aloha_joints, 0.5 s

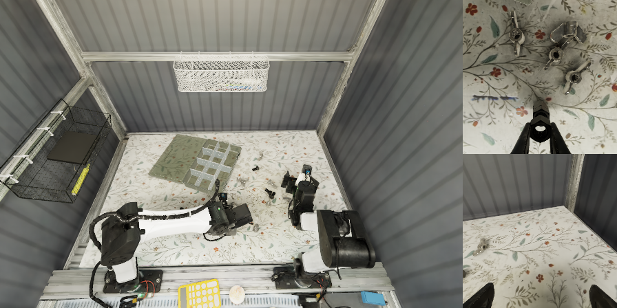R joints -3 84 16 53 11 5, 371 -353 110, 94 -24 -26, -25 -97 -4, 94. L joints -70 105 76 -52 -19 -67, 173 -22 67, 34 -2 -94, -4 -100 0, 20. Camera -124 -50 874, 63 -1 -77, -2 -100 -1
[-1.227, 1.841, 1.321, -0.912, -0.323, -1.171, 0.21, -0.060, 1.465, 0.285, 0.923, 0.194, 0.083, 1.00]

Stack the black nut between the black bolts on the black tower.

[-1.231, 1.856, 1.284, -0.859, -0.323, -1.175, 0.00, -0.060, 1.465, 0.285, 0.923, 0.194, 0.083, 1.00]
